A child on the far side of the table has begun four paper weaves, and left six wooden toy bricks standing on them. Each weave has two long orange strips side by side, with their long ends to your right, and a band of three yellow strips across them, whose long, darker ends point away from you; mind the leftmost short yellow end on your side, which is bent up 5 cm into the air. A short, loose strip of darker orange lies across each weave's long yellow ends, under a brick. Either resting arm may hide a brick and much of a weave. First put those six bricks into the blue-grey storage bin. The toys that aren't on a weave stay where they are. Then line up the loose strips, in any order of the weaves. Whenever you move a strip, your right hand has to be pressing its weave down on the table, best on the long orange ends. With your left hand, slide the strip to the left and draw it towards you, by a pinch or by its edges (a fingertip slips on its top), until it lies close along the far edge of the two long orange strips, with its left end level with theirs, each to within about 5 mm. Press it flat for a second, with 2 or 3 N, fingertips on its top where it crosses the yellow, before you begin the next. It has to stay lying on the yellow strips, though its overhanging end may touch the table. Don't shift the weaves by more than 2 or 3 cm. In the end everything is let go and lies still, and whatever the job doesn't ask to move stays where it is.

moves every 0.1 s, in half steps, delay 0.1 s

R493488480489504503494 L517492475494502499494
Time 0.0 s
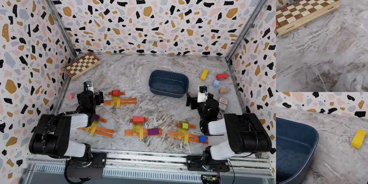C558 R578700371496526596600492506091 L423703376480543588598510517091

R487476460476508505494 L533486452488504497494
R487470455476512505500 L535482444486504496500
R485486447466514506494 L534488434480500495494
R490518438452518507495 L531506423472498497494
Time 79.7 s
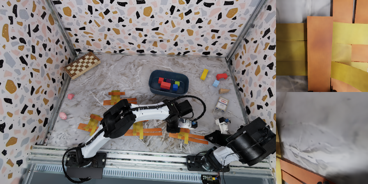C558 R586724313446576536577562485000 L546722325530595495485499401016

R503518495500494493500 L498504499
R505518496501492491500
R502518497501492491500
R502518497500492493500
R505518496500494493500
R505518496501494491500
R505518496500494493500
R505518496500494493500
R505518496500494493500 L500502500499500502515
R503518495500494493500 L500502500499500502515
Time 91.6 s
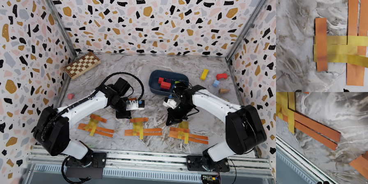C558 R531704325451583473581555520000 L483700338539592502507500400040

R471496506498494503500 L482504487498500499500
R469496505498492503500 L481504484
R476496505500494504500 L486502485
R481498505 L489502487
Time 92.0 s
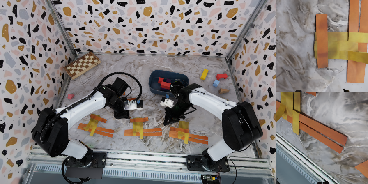C558 R528704325451582470580556521000 L482700339540592503508500400040

R488498505 L492504486
R488498505 L493504484
R488498505 L493504484
R488500505 L493504484
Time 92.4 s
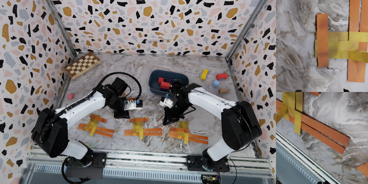C558 R528704325450582470580556521000 L481700338540592503507500400040

R490500506 L494502487
R492500505 L495502492
R495498504 L498502496
R496498502
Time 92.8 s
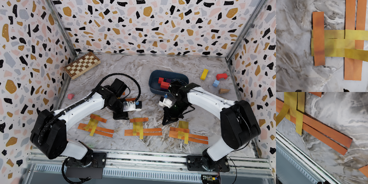C558 R527704325450581470579557522000 L481700337540592502507499400040

R498500503
hold
hold
hold
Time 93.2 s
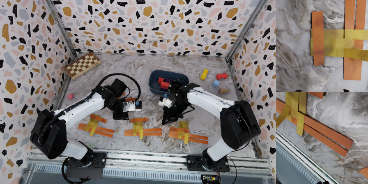C558 R527704326450581470579557523000 L480701337540592502507499400040

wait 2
R492522498 L514522504500496500500
R482544494 L526544506500492500500
R476564490 L539562513500488500500
R477578484 L546572520500484500500
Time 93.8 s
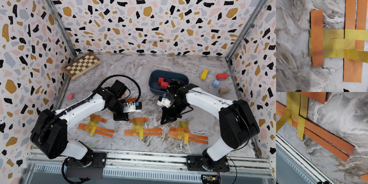C558 R524708326450581471578557524000 L482705336540592501508497400040

R484556491 L537550524504486500500
R491550495 L531544525507486500500
R498548496 L529540526508488498500
R501554491 L526548522507490500500
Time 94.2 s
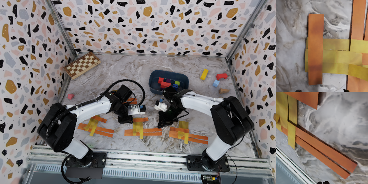C558 R522716325449581471579557524000 L486713337540592502512497401040

R503542488 L519538518504492500500
R505534491 L515532518506494501500
R510528492498498499500 L513526517506494501500
R513530489 L509532512503496502500
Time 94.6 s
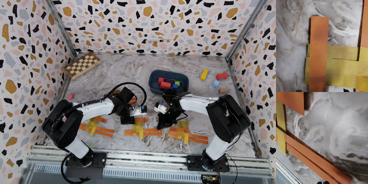C558 R522720325449581471578557524000 L488717338540591503514497401040

R517532487 L507532509
R516530484 L507530509
R517528487 L506528510
R516528489 L506528510504496500500
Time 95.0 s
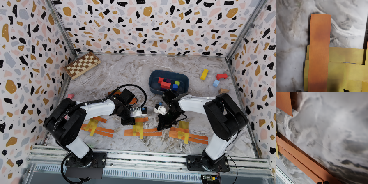C558 R522723324450581470579557524000 L488721338540592503514497401040

R517524491 L507524509
R515520490 L507518509
R516520489 L508512510
R516520489 L507512509
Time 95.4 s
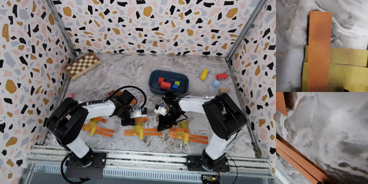C558 R522724324449581470578558523000 L488722338541591504514498401040

R517520487 L505512508
R517520487 L503512506
R516518489499500495500 L502510504
R515518490501498491500 L502508504
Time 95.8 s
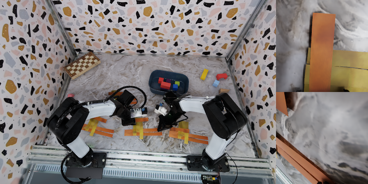C558 R522724324447579470576560523000 L488723338541591504515498401040

R516516493501500491500 L502508504
R516516493501500491500 L502506504
R516516493501500491500 L502506504
R517518491502498489500 L502506504
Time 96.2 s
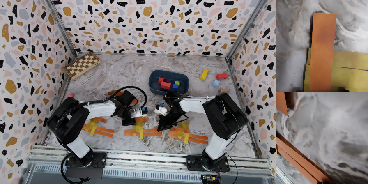C558 R522724324446579470576561523000 L488723338540591505516498401040

R516516493502498489500 L502506504
R517516491500498488500 L502506504
R516516493500498488500 L501506503
R516516493502498489500 L502506504
R516516493502500489500 L502506504
R516516493502500489500 L502504504501502503494
R516516493500500488500 L503500506501502503494
R517516491500500488500 L504500505501502503473
R517516491500500488500 L503502502499502502476
R516516493502500489500 L503502495497502501488
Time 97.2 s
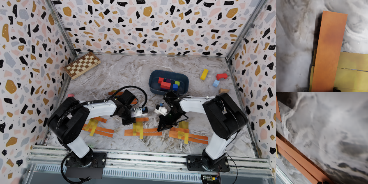C558 R522724324446579470576561523000 L489723340539592507517500401016

R516518493502500489500 L501502494
R516518493500500488500 L501502494
R517516491500500488500 L501502494
R517516491500500488500 L500498496497502501506
R516516493500500488500 L500494496
R516516493502500489500 L500494496
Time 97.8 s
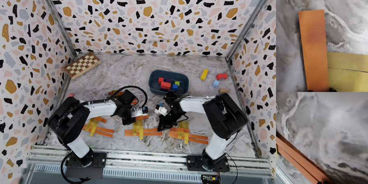C558 R522724324446579470576561523000 L489723340539592506517500401016

R516516493502500489500 L500494496
R516516493502498489500 L500494496
R517516491500500488500 L500494496
R517516491500500488500 L500496496
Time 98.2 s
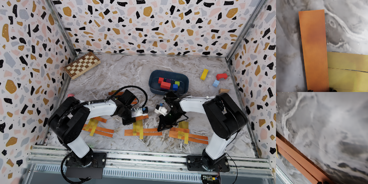C558 R522724324446579470576561523000 L489723339539592506516499401016

R516516493500500488500 L501496498
R516516493502500489500 L502496501
R516516493500500488500 L502496501
R516516493500500488500 L502496501
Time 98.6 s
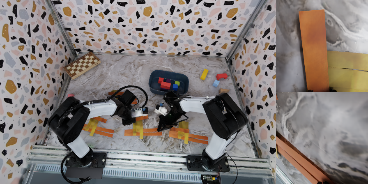C558 R522724324446579470576561523000 L488723339538592505516498401016

R516516493500500488500 L503496502
R516516493500500488500 L503496502
R516516493500500488500 L502496504
R516516493500500488500 L502496504
R516516493500500488500 L488496505503504499500
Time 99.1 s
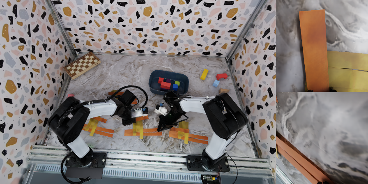C558 R522724324446579470576561523000 L488723339539592504516498401016

R516516493500500488500 L473496503503508499500
R516516493500500488500 L462496498502512501500
R516516493500500488500 L453496493502514501500
R516516493500500488500 L457498475501516503500
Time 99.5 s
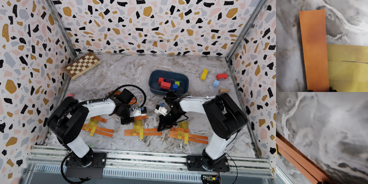C558 R522724324446579470576561523000 L485722340539592504512499401016

R516516493500500488500 L463500460500518504500
R516516493500500488500 L474502454500518504500
R516516493500500488500 L481504457499514502500
R516516493500500488500 L488504461499512502500
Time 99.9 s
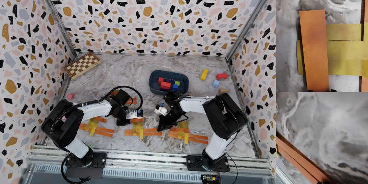C558 R522724324446579470576561523000 L481722335538592501505499400016

R516516493500498488500 L491504472499508502500
R516516493500500488500 L494502475499508502500
R516516493500500488500 L492504474499506502500
R516516493500500488500 L492504470499508502500
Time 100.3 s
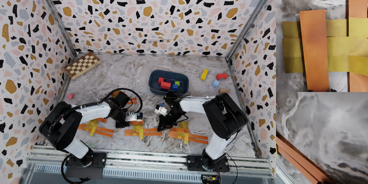C558 R522724324446579470576561523000 L481722333538593500501499400016

R516516493500500488500 L490504469499508502500
R516516493500500488500 L493502473499506502500
R516516493500500488500 L492504479
R516516493500500488500 L491504483
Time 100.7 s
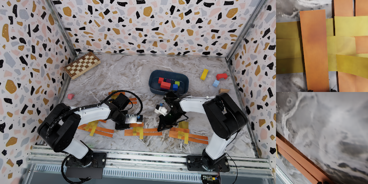C558 R522724324446579470576561523000 L481722330537593498498499400016

R516516493500500488500 L491504488
R516516493500500488500 L492504490
R516516493500500488500 L492502490
R516516493500500488500 L492502490
R516516493502500489500 L493502491
R516516493500500488500 L496502495
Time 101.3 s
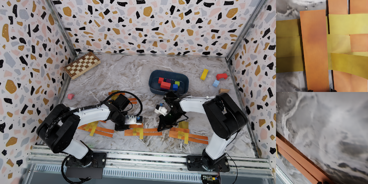C558 R522724324446579470576561523000 L480722329537593498498498400016

R516516493500500488500 L498502496
R516516493500500488500
R516516493500500488500
R516516493500500488500
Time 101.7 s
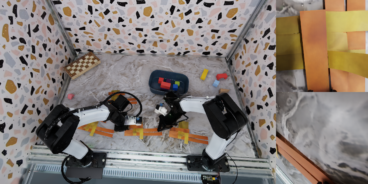C558 R522724324446579470576561523000 L480723328537593497498498400016

R516516493500500488500
R516516493500500488500 L502500501502502501500
R516516493500500488500 L503500499
R516516493502500489500 L504500500500504500500
R516516493500500488500
R516516493500500488500
R516516493500500488500
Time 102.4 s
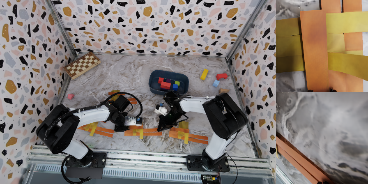C558 R522724324446579470576561523000 L480723328537593497496499400016

R516516493500500488500
R516516493500500488500 L503500502
R516516493502500489500 L503500502
R516516493500500488500 L503500502
R516516493500500488500 L502500504
R516516493500500488500
R516516493500500488500
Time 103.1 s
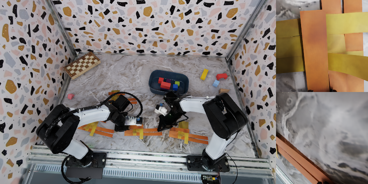C558 R522724324446579470576561523000 L481722328537593497496499400016

R516516493500500488500
R516516493500500488500
R516516493500500488500
R516516493500500488500
R516516493500500488500 L500500500500500500515
R516516493500500488500 L500500500502500501515
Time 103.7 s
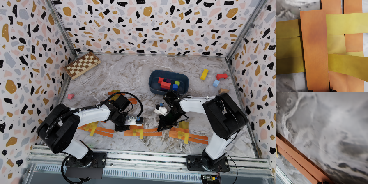C558 R522724324446579470576561523000 L481723328537593497496498400021

R516516493500500488500 L500500500502500501509
R516516493500500488500
R516516493500500488500
R516516493500500488500
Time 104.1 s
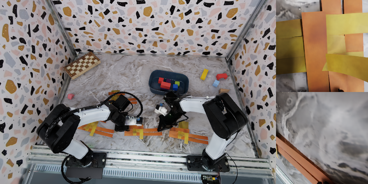C558 R522724324446579470576561523000 L481723328537593497496498400030

R516516493500500488500 L500480500
R516516493500500488500 L499462502
R516516493500500488500 L521460508502500504485
R516516493500500488500 L542466511503500506485
R516516493500500488500 L554482511500498512476
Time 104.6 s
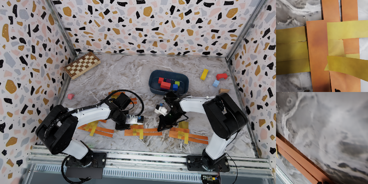C558 R522724324446579470576561523000 L485717329537593497493500400016

R516516493500500488500 L551496512497494517484
R516516493500500488500 L525504508497490517500
R516516493500500488500 L506518506500490512500
R516516493500500488500 L489532503499490509500
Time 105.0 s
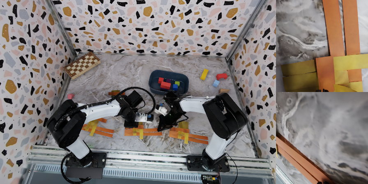C558 R522724324446579470576561523000 L494716330533594497492500400000

R516516493500500488500 L480540498499492506500
R516516493500500488500 L475542495499494506500
R516516493500500488500 L475536495500494504500
R516516493500500488500 L483524502503494502500
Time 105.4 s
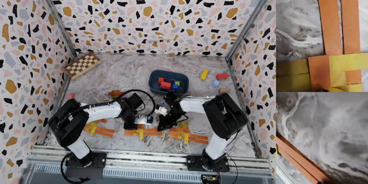C558 R522724324446579470576561523000 L491721328530595495492497400000

R516516493500500488500 L485522503503494502500
R516516493500500488500 L483520502504494500500
R516516493500500488500 L485516503503494499500
R516516493500500488500 L483514502
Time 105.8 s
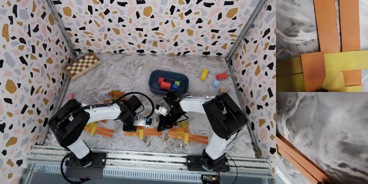C558 R522724324446579470576561523000 L490723327531595496493498400000

R516516493500500488500 L480516498
R516516493500500488500 L480516498
R516516493500500488500 L480516498500496504500
R516516493500500488500 L480516498499496506500
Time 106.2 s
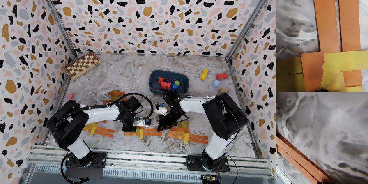C558 R522724324446579470576561523000 L490723327532595497493499400000

R516516493500500488500 L480516498499496506500
R516516493500500488500 L480516498499494506500
R516516493500500488500 L480516498499496506500
R516516493500500488500 L480516498499496506500
R516516493500500488500 L480514498499496506500
R516516493500500488500 L481514496499496506500
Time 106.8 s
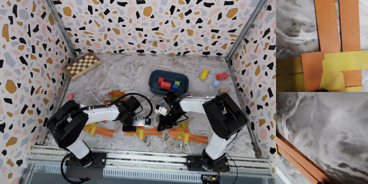C558 R522724324446579470576561523000 L490723327533594497493499400000

R516516493500500488500 L481514496499496506500
R516516493500500488500 L483514497499496509500
R516516493500500488500 L481514496499496509500
R516516493500500488500 L481514496499496509500
